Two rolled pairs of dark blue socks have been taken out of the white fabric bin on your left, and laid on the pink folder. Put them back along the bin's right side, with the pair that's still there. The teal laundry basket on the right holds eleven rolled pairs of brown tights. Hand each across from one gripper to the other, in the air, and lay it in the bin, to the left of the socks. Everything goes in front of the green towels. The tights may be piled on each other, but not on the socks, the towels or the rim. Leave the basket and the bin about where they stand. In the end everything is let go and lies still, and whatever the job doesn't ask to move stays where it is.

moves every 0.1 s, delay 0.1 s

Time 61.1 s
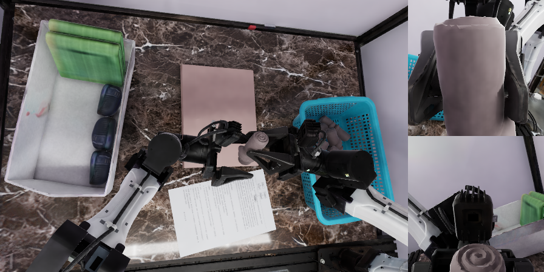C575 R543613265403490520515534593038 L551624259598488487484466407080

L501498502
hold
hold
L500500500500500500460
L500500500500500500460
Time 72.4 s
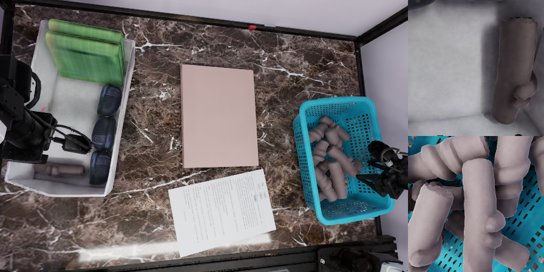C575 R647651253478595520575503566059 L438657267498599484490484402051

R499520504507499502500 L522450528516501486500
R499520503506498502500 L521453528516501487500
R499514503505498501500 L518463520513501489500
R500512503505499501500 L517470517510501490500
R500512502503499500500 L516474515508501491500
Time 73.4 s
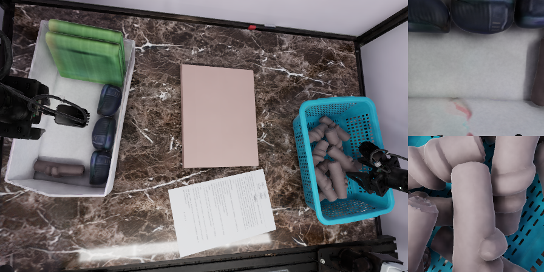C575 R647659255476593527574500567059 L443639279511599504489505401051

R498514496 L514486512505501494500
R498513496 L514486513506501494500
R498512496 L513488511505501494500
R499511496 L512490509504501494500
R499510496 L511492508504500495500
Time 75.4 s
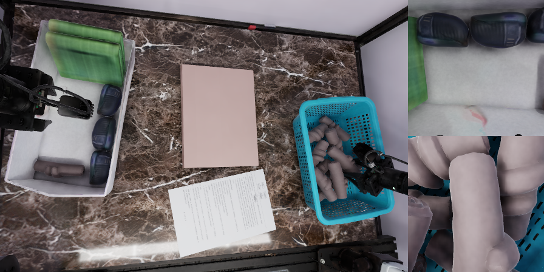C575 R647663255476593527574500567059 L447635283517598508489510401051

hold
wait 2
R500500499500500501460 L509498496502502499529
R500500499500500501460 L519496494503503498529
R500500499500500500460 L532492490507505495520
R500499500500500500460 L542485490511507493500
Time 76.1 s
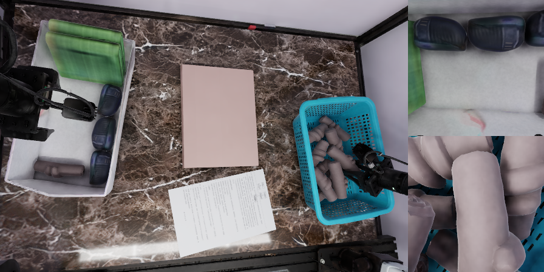C575 R647663254475593526574501567041 L451636282518598508486510401079

R500499500500500500460 L533485493510505493500
R500499501501500500460 L535483496512506492500
L537487498512507491500
L531494497509506492500
R496484500500501501490 L536490496511507491500
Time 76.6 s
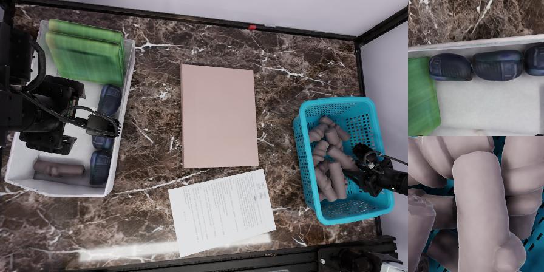C575 R647663254475593526574501567041 L464633277525595517479522405080

R492470499 L537487498513508489500
R481461500499502504490 L537488496513508489500
R473454505500504506490 L537486497513509489500
R465455507500505509490 L534486499513508489500
R460461505497507511490 L532488500512507490500
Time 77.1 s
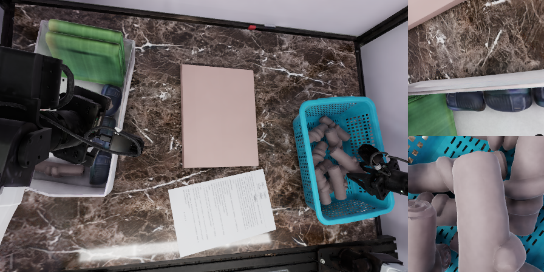C575 R641653253472593524574505567041 L476629275535590526472536411080

R458465506496508512490 L531489500512507490500
R455466507496509513490 L531489499512507490500
R467474508498508510490 L524490501509505492500
R466476508497509511490 L523490501509506492500
R464476509497509512490 L524489502510506491500
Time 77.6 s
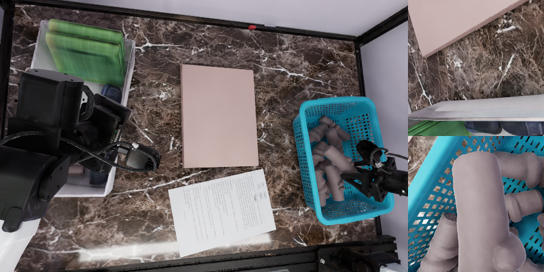C575 R627645252464591520576517562041 L485627273543584532469548418080

R455472512496509513490 L528490499510507491500
R463476512498507511490 L523490499509506492500
R463478513496508512490 L524487500510506492500
R461480512495508513490 L524488500510506491500
R453476513495508515490 L528489498510507491500
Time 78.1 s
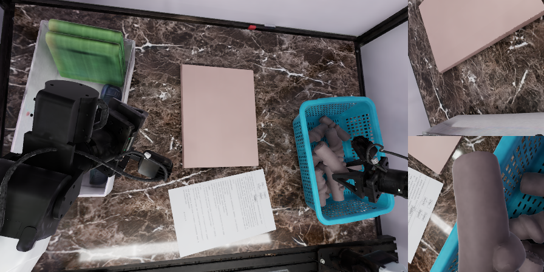C575 R615640252455588516578529555041 L492626272550579537467556424080

R461478513497506513490 L524490499509506492500
R460477515497507514490 L524488500509506492500
R457476517497508515490 L525488500510506491500
R448474518496507516490 L528487498511507491500
R457477516498505514490 L524489498509506492500
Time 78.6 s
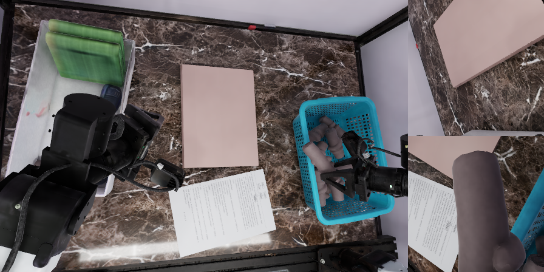C575 R601636251445583510576544547041 L500625270557572539465564432080

R457476517497506514490 L524486499510506491500
R456475517496507515490 L525485500510506491500
R446473517495506517490 L529486497511508490500
R455476516498504514490 L525487498509506492500
R455476516497505514490 L525486498510506491500
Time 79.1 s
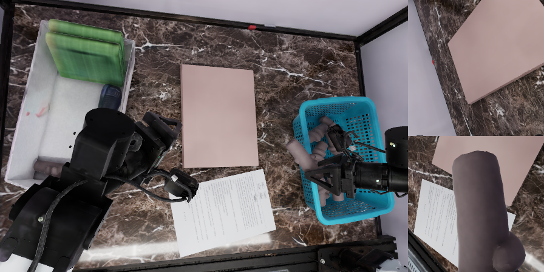C575 R587632252436577505572558538041 L509623267564565540464572440080

R453474517497505515490 L527485499511506491500
R445471517496505516490 L531484497512507490500
R454474515498503514490 L525485498510506492500
R454474515497504514490 L526483499510506491500
R453472515497504514490 L528482498510506491500
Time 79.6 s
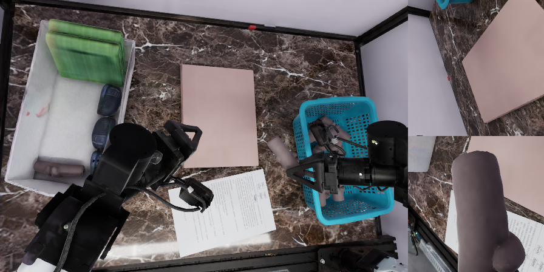C575 R574629253429571501568568529041 L517621266570558541465579449080

R447471515496504514490 L532483496511507491500
R453473513498502513490 L528486496509506492500
R459474512499502512490 L523488499508504493500
R465475513500502510490 L519490502507502494500
R466474513501502510490 L519492502506502495500
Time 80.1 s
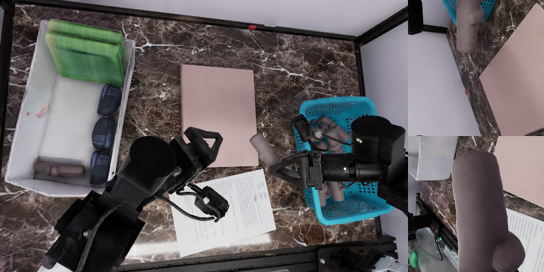C575 R562626254424565498563575521041 L526617263577550540467585459080

R467475511501501509490 L517494502506501495500
R471478510501501509490 L514497504505500496500
R474479510502501508490 L512500506504500497500
R476480510503501508490 L510500506503500498500
R477480509503501508490 L510501507503500498500
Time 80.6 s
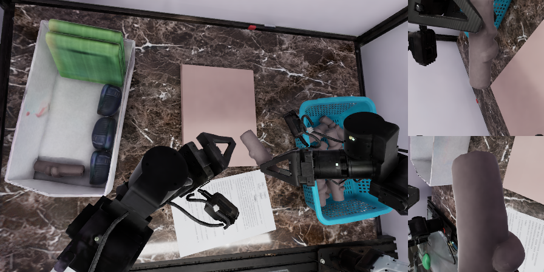C575 R556624255422562497561577517041 L531614261580545540469588464080

R477479509503500508490 L510501506503499498500
R477479510503500508490 L511500507503499498500
R479480510504500507490 L509501507503499498500
R482482509505500506490 L507502508502499498500
R485483508505500506490 L505502509
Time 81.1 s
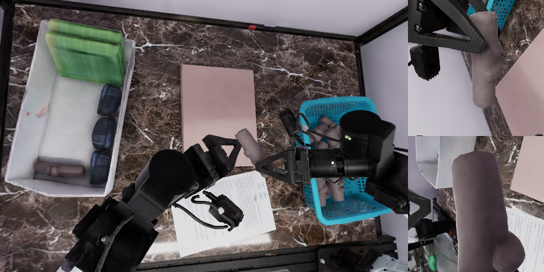C575 R553622255421561496560579515041 L533614261581544539469588465080

R486483508505500506490 L504502508
R486483509505500506490 L504503508
R486483509505500506490 L504503508
R488485508505499505490 L503503507
R492490505504499504490 L501502505
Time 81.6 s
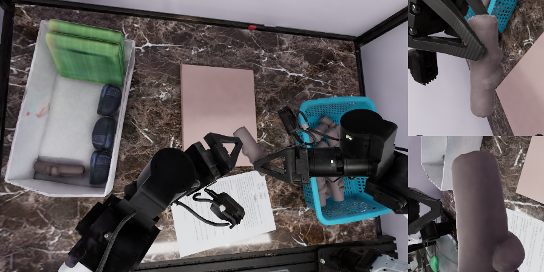C575 R550619256419558498557580517041 L534615262581543540470589465080

R496496502 L500500502
hold
hold
R501502499
R501503499
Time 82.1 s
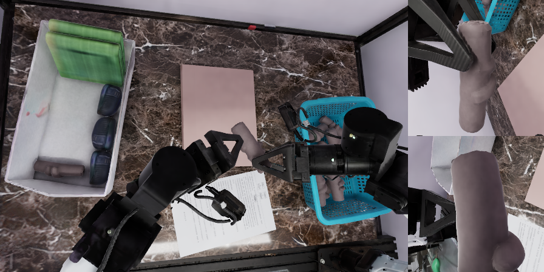C575 R549618257417556499555581519041 L534615263581542541471589466080

R501503499
R501503499
R501503499
R501503499
R501503499
R501503499
R501503499 L506502503501499501500
R501503499 L512505506
R501502499 L519508510503498501500
R501502499 L524507513504498500500
R501502499 L522500514506498499500
R501502499 L520492514506498497500
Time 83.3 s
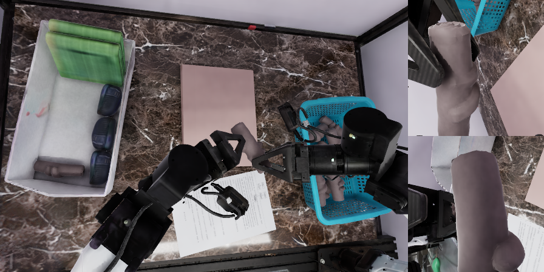C575 R549618257418557498555581519041 L539622264579546541467588465080

L518486514507499496500
L517485512506499496500
L516486511505499497500
L515486510505500497500
L515486509504500497500
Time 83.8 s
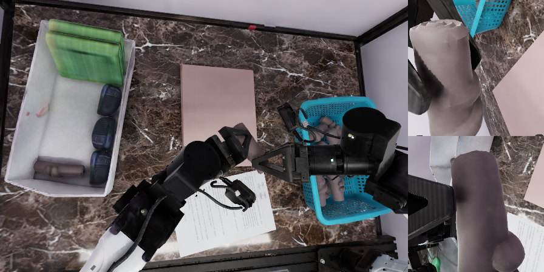C575 R549618257418557498555581518041 L543623267578545544468589467080

L514488509504500497500
L513488508504500497500
L511487506504500497500
L509485505504500497500
L508484505504500496500
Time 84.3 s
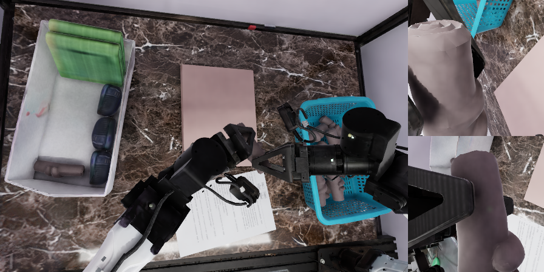C575 R549618257418557498555581518041 L544625269578545544467589467080

L508484504504500496500
L508484504504500496500
L506486504503500497500
L504491502
L501497502
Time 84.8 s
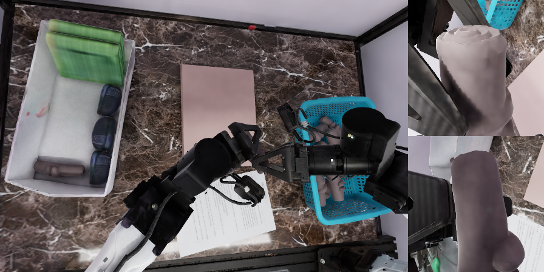C575 R549618257418557498556581518041 L546620270579541546471591470080

hold
L500503500
L499502500
hold
L499501499500500500460
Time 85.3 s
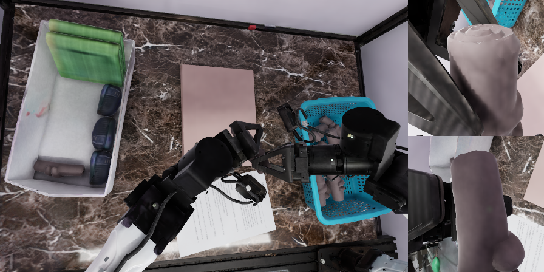C575 R549618257418557498556581519041 L547620270579541546471591470080

L499501499500500500460
L499501499500500500460
L500500499500500500460
L500500499500500500461
L499501499500500501463
